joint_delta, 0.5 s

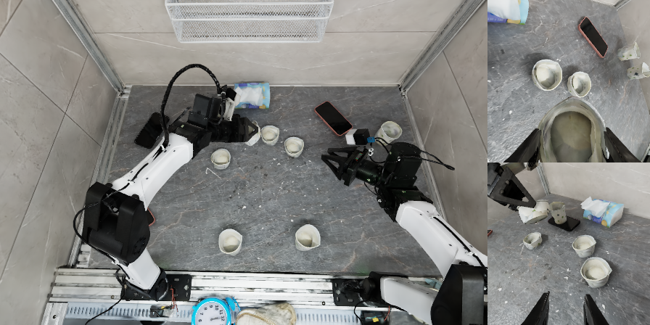R joints -2 78 38 12 -51 -8, 355 -187 175, 57 77 -30, 73 -64 -25, 29. L joints -22 107 83 -22 29 -24, 438 48 170, 39 -68 -63, -31 -73 61, 56. Camera 23 36 842, 42 3 -91, 2 -100 -2

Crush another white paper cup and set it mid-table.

R391479586207729502541 L441649608394236717496
